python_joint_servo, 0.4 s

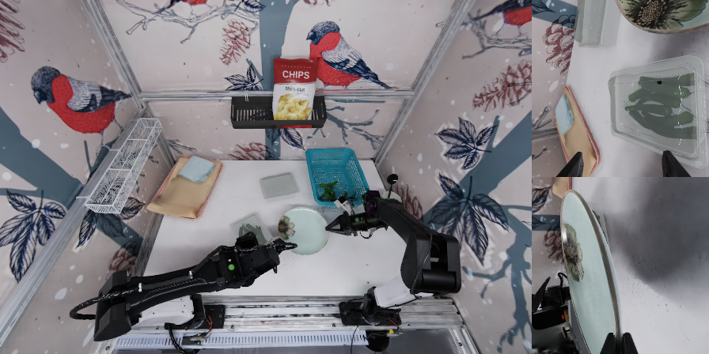R joints -6 91 57 -59 -56 -9, 266 -190 130, 6 83 -55, 6 -55 -83, 4. L joints -69 66 47 -41 -45 18, 203 101 171, 79 -8 -61, -60 -29 -74, 57. Camera -107 60 898, 64 -1 -77, -2 -100 0
right.servo_j([-0.103, 1.584, 0.998, -1.025, -0.971, -0.155])
right.gripper.move(0.004)
left.servo_j([-1.210, 1.150, 0.826, -0.713, -0.790, 0.322])
left.gripper.move(0.057)

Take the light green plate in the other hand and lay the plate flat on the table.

right.servo_j([-0.345, 1.707, 0.890, -1.255, -0.922, -0.594])
right.gripper.move(0.000)
left.servo_j([-1.124, 1.184, 0.859, -0.804, -0.686, 0.119])
left.gripper.move(0.059)
